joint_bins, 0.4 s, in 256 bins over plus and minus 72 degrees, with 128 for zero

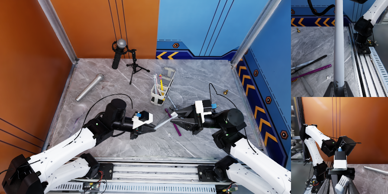R joints 30 51 26 44 -59 16, 146 -53 330, 0 99 16, 100 0 0, 25. L joints -40 58 34 -5 47 22, 148 20 209, -1 -94 -34, -100 1 1, 12. Camera -98 44 849, 53 1 -85, 2 -100 0

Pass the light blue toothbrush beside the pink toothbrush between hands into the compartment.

128 128 128 128 128 128 0 128 128 128 128 128 128 0
